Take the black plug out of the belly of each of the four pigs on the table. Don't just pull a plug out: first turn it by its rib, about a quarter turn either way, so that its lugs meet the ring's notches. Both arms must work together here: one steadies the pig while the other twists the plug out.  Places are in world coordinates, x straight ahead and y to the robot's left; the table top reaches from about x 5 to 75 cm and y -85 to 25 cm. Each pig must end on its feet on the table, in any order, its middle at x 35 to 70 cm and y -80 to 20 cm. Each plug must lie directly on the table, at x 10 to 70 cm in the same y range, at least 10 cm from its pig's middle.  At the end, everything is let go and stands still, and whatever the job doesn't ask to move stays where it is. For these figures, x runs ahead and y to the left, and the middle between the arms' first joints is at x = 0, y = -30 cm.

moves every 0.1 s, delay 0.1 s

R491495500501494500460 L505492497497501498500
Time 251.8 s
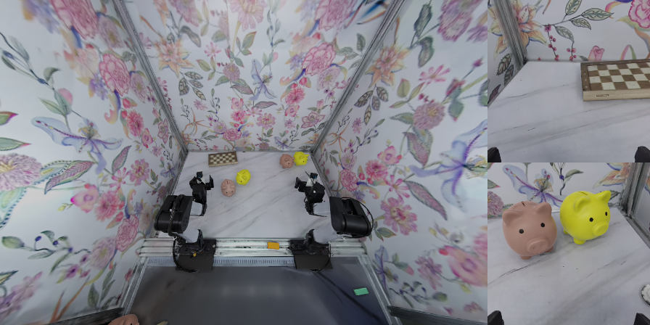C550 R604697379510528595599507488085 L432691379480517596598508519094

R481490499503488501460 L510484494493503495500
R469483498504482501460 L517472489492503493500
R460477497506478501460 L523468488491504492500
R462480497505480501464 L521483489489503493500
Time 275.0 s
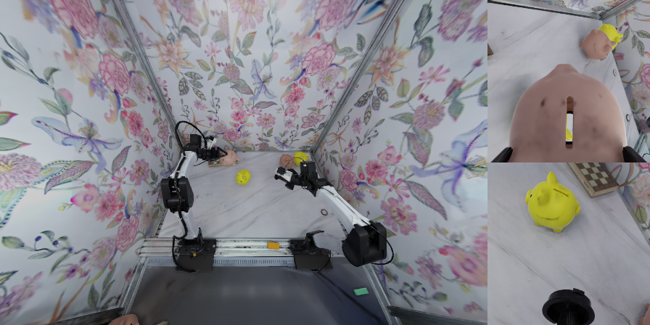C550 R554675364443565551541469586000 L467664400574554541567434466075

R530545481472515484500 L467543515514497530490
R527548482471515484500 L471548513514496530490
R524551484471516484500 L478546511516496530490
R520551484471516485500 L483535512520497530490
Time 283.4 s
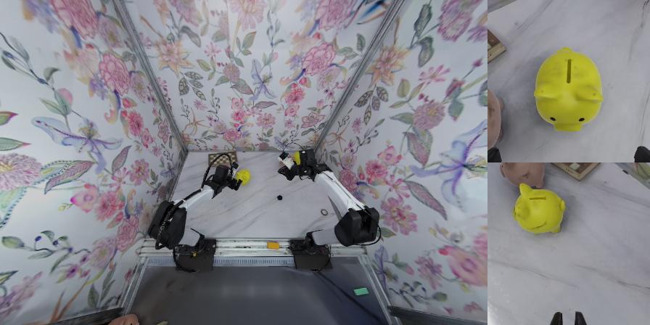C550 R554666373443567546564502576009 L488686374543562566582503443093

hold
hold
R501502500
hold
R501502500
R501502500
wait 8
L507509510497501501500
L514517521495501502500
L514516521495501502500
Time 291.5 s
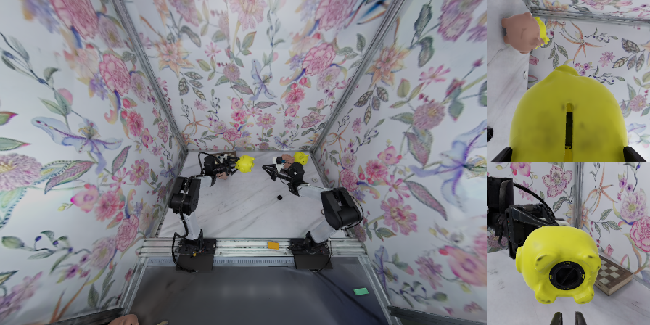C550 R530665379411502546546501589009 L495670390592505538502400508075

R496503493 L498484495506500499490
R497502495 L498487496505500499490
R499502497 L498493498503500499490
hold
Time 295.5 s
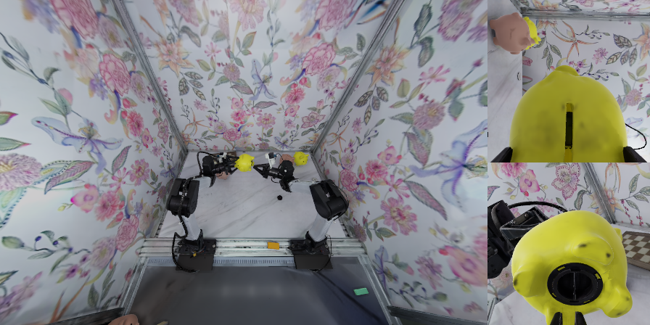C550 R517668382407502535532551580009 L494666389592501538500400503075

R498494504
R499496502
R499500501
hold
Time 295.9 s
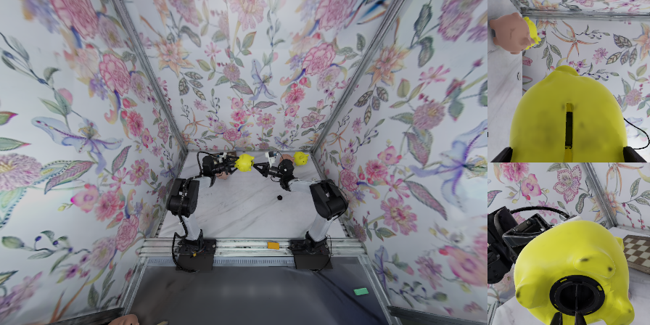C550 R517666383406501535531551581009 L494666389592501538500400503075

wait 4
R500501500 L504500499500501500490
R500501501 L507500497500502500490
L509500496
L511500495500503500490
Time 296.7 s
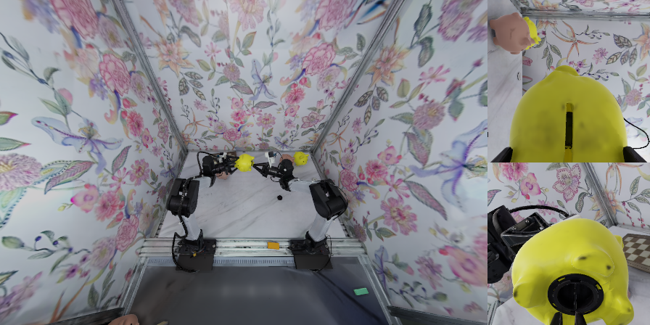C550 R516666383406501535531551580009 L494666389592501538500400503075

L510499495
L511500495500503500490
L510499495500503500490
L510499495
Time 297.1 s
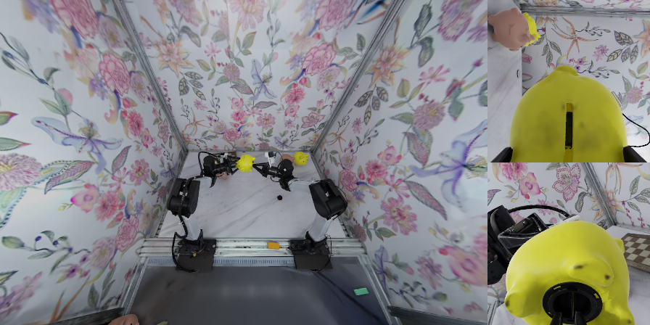C550 R516666383406501535531551580009 L496666388593501536500400503075

L509499495
L507499496
L505499498
L504499498
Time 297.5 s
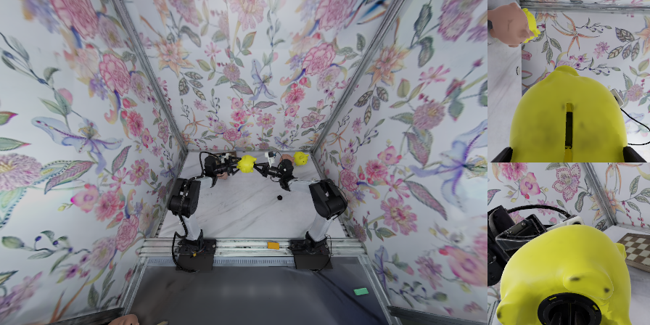C550 R516666383406502535531551580009 L497666387594502535501400503075

L504499498
L503499499
L502499499
L502499499
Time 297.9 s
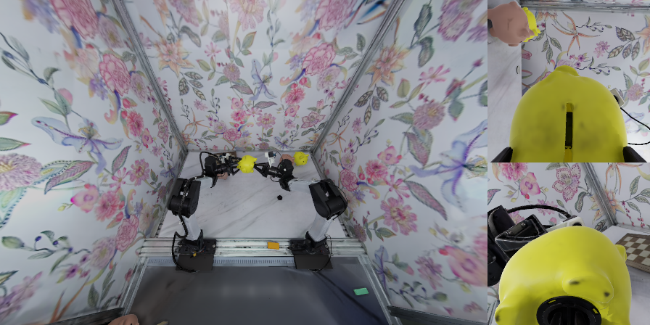C550 R516666383406501535531551580009 L498666387594502534501400503075

L502499499
hold
hold
hold
R500500500500500500491
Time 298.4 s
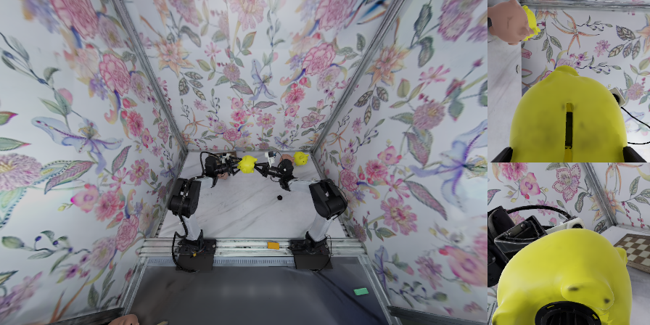C550 R516666383406501535531551580009 L498666387594502534501400503075

R500500500500500500491
hold
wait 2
R500500499518500493500
R500500499537500487500
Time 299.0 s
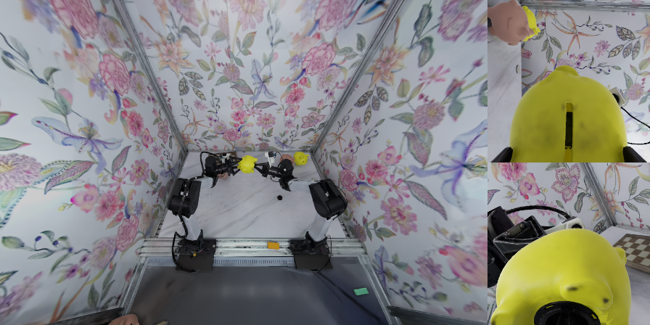C550 R516666383407501536532548582001 L499666387594502534501400503075

R500500499552500481500
R500500499560500478500
R500500499564500476500
R500500499565500476500
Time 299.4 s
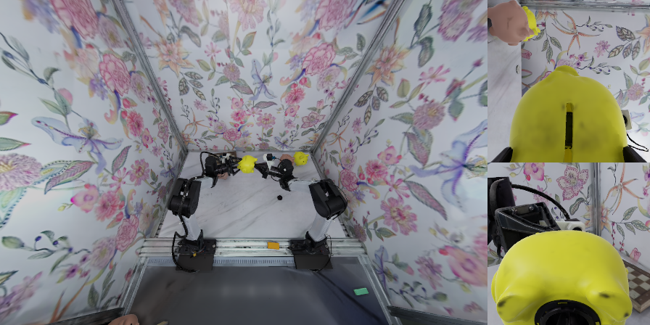C550 R517666384407502536536495593001 L498666387594502535501400503075

R500500499566500475500
R500500499567500475500
R500500499549500482500
R500500498530500489500
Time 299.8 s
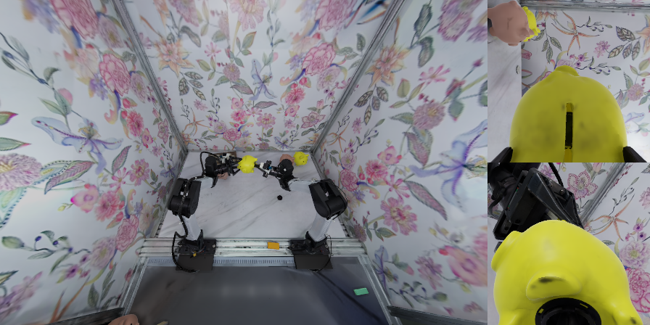C550 R517666384407501537528436571001 L498666387594502535501400503075

R499500498515499494500
R499500498507499497500
R499500498503499499500
R499500498
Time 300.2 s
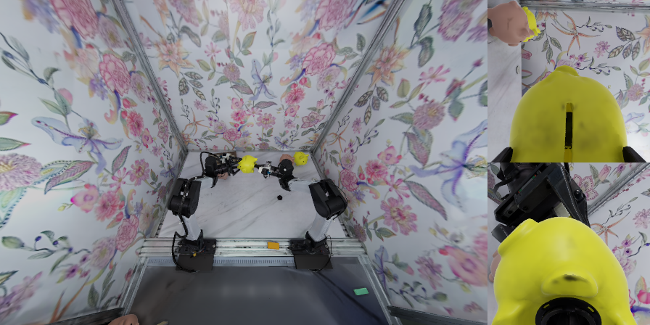C550 R517666384407501538524426562001 L498666387594502535501400503074

R499500498
R499500498
hold
hold
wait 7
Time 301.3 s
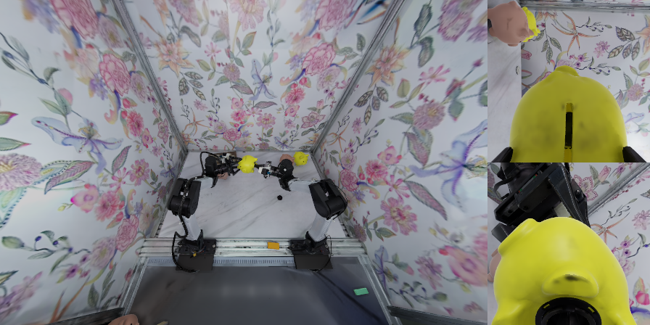C550 R517666384407501538524426562001 L498666387594502535501400503074

hold
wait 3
R503500498
R505500497500501499500
R509501495
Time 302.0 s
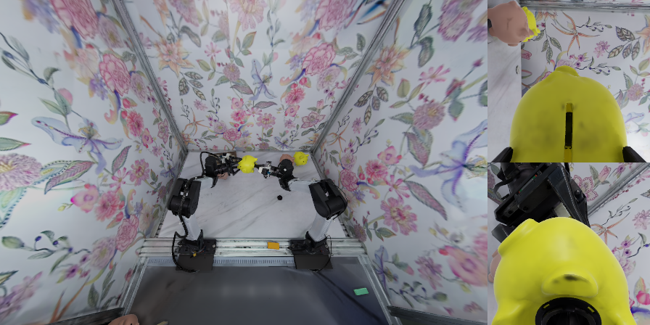C550 R517666384407501537524426563001 L498666387594502535501400503074

R513501494499503499500
R519500493499504499500 L499499501
R523499493499505499500 L498498503
R528500492496506495500 L494497509504499506490
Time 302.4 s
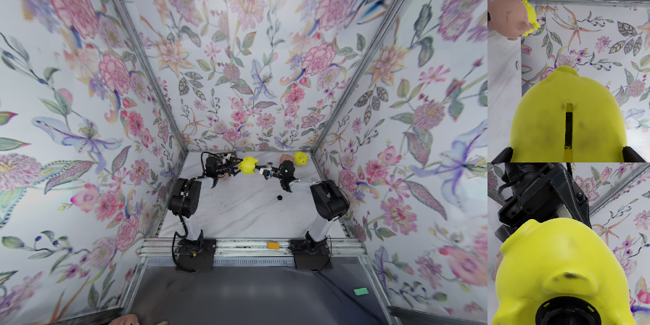C550 R519667380407502537524427563001 L501666384595502530501400503074

R533500492493507490500 L489497516507498511490
R538502488489509484500 L485497522510498517490
R538507484486510480500 L486500521512499521490
R537519479483511477500 L489510515511501524490
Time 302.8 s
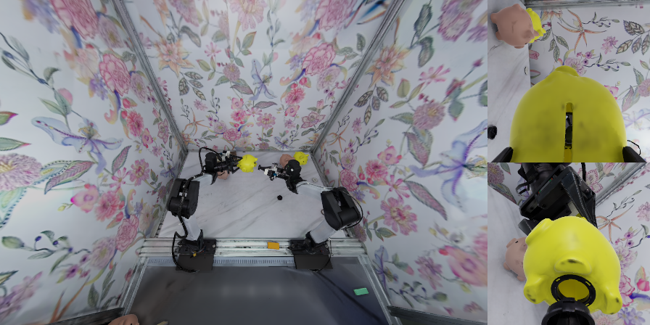C550 R527663376409511540520428566001 L498663390594509534512401494074

R536530479480512474500 L491521509510501526490
R536535479479513473500 L494528504509501526490
R537534478479513472500 L495531502509501527490
R537533475480513472500 L497530500510502527490
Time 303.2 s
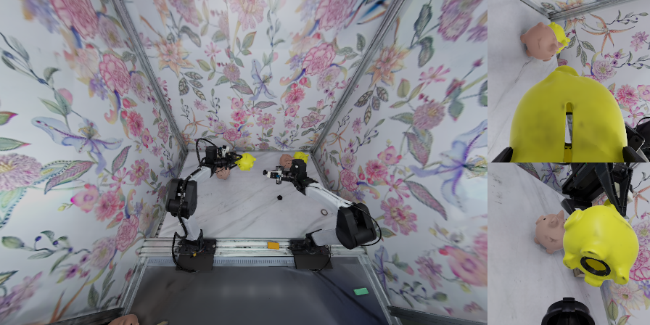C550 R535669367418540541510439579001 L495668394588529537538409481074

R538533473481512471500 L499527500511503527490
R536536474481512471500 L502527498511503527490
R535539475481511471500 L503527497511503527490
R531542477482511471500 L503527498511503527490
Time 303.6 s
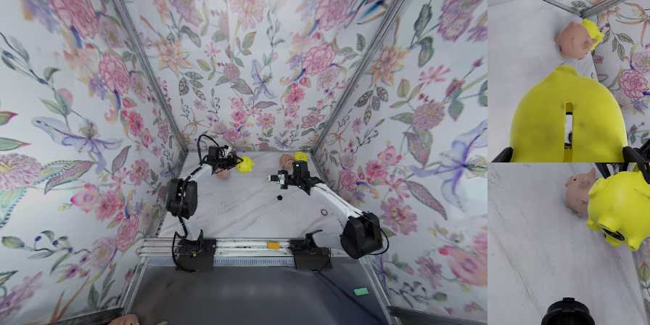C550 R541676361430561538505451587001 L495674394581544539556422472074

R529543478483510471500 L502525498512502526490
R526544483483510471500 L502522499513502526490
R525545488483510471500 L502522499513502526490
R524546492483511471500 L501522498513502526490
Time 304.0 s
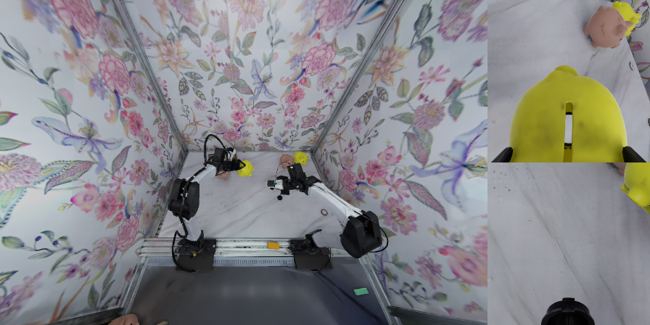C550 R545688355448581529500466594001 L498681393569558544572442462074

R524545493483511471500 L501523497513501526490
R522543495484511471500 L500525496513501527490
R521541497484511471500 L499528495512501527490
R521541497484511471500 L499527497513501527490
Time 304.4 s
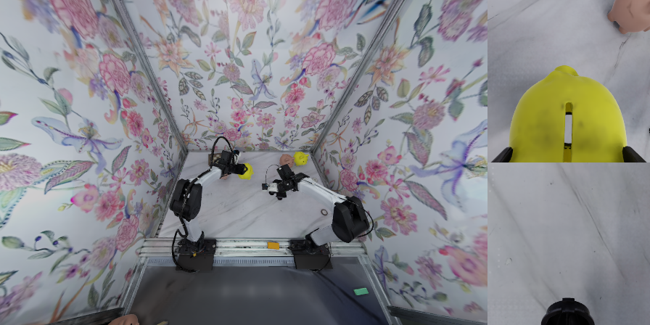C550 R546703354473595514501486599001 L500688391553568551584470454074

R521538496485510473500 L499525499513500525490
R521526496489508478500 L497518502510500519490
R521521495492506481500 L497517504509500515490
R519517495494505484500 L497517504507500513490
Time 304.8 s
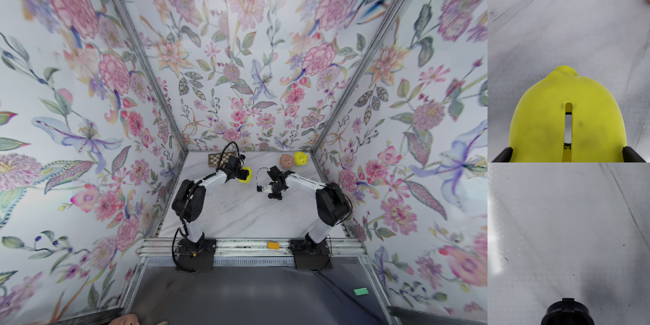C550 R547712354488599505506496600001 L502692389543571556586488450074

R517517496494504485500 L497520503506499512490
R517515495494503486500 L498520502504500510490
R516512496496502488500 L500521501502500507490
R516508496498501490500 L499523501500500505490
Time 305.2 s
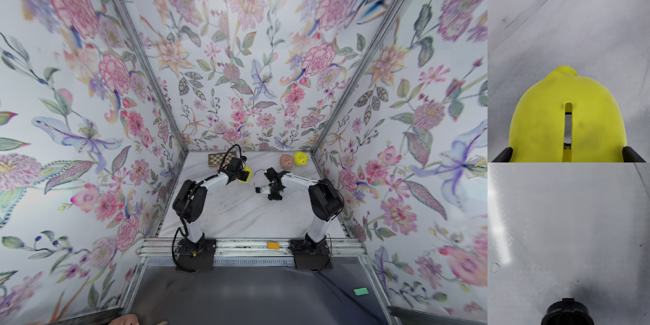C550 R547717353495600501509500600001 L501694390536570561587498451074

R515508496498500492500 L498525501499500504490
R515509497498500492500 L498526500498501504490
R515512496498500492500 L499526500498501503490
R516513495498500492500 L500525500498501503490
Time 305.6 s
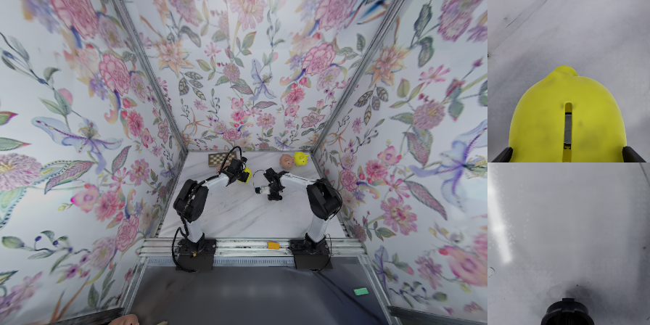C550 R547719354495600501510500600001 L501696390535570562587499451074

R516511495498500493500 L500522500498501503490
R516509494498499493500 L500520500498501503490
R516507494498499492500 L500517500498501503490
R517506493498499492500 L499517499498500503490
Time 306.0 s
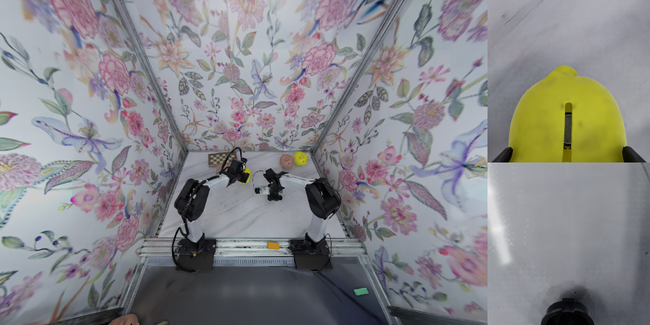C550 R547720354495600502510499600001 L501698391535570562587499451074

R517506493497500492500 L499517499497500503490
R517506493497500492500 L499517499497500503490
R515505493497500493500 L499516498497501502490
R512503493497500495500 L500510498
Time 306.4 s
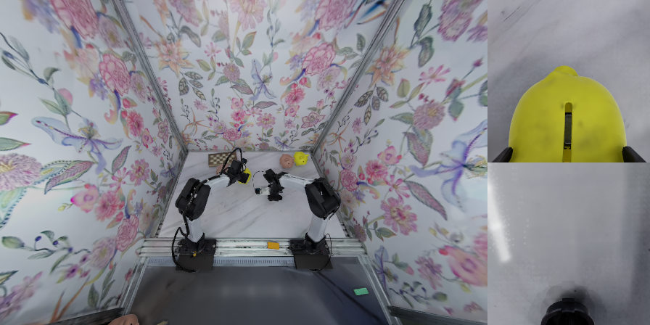C550 R549721354498600501510499600001 L500701390534572561587500451074

R508501495498499497500 L500503499
R504500498
hold
hold
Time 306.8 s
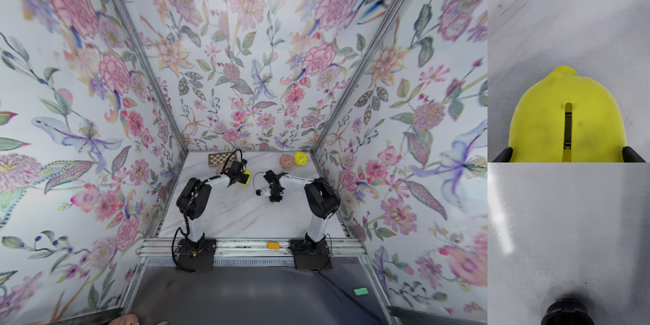C550 R551721352502600499509501600001 L500702390534572560587501451074

hold
hold
R500500500500501500514 L500501499500500500521
R499500500500501500509 L500501499500500500521
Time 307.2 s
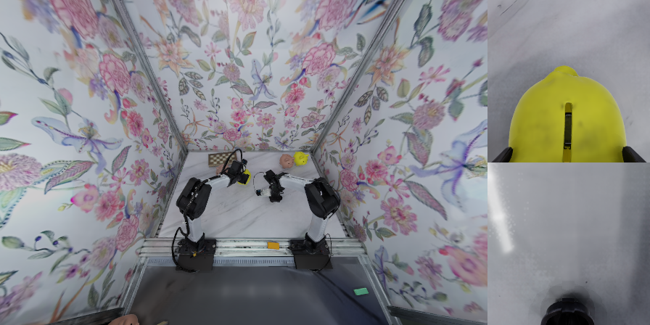C550 R551721352502600499508501600003 L500702390534572560587501450075

R499500500500500500506 L500501499500500500518
L499502499
L499502498
hold
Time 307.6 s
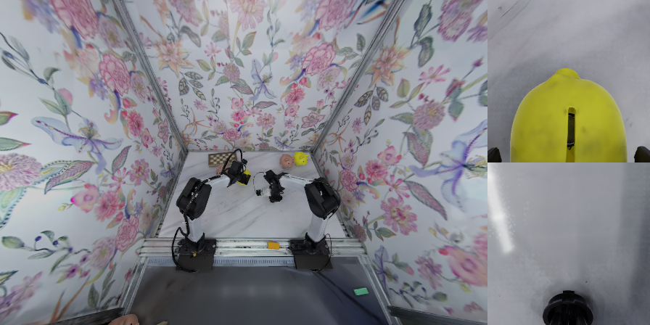C550 R551721352502600499508501600009 L500702391534572561587501450093

L499501499
R499495501501501501500 L498496498
R500491501503501502500 L498492496501500500500
R499480501506501504500 L495483491502500499500
R499470501509500506500 L492474487504500498500
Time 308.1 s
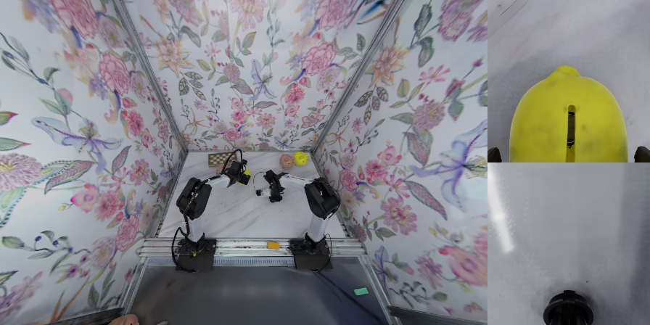C550 R551722351502600499508501600009 L500703390534572560587501450093

R497455504511504508500 L493467488505500497500
R497447505511509509500 L495466491505500497500
R498456504507510508500 L497476494503500499500
R505459510506511509540 L496484492502502498460
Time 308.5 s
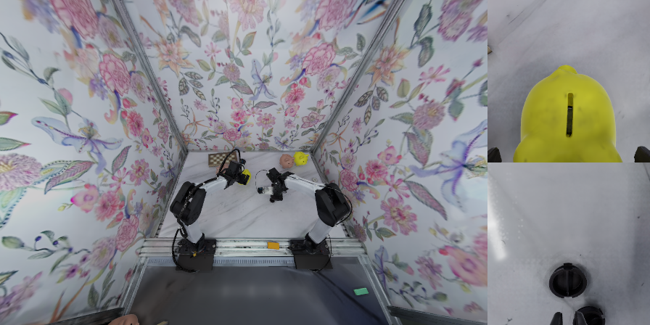C550 R552710352496600508513492599009 L499694387536568564587501450093

R511460517506512510540 L495487491503504496460
R516456521507513511540 L496484491505506494460
R520460526508513511540 L498480493507507492460
R522467529508512511537 L498475497509507491465
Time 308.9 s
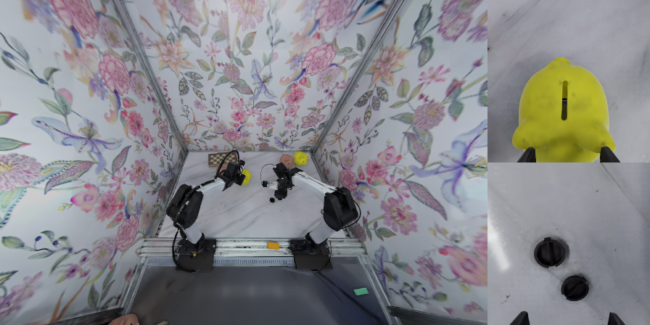C550 R560700358491599513529490595083 L497695383541567562584499446019

R526476531508511511517 L500472499510508491484
R517481524507507509500 L501473500509507492500
R515482527509505509500 L502473500509507492500
R516481531510505510500 L501474499509507491500
